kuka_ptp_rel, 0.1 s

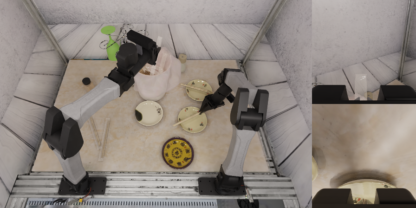R joints -6 128 98 -75 -20 53, 349 -249 50, -21 37 -90, -88 -48 1, 6. L joints -33 108 94 16 1 1, 502 -23 334, 83 -56 3, -56 -83 -1, 12. Camera -82 -18 866, 51 0 -86, 0 -100 0

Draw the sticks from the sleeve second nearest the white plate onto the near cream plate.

R: GRIP(2.9)
L: PTP_REL {A1 0.01, A2 0.05, A3 -0.12, A4 -0.13, A5 0.02, A6 0.08}
L: GRIP(8.3)
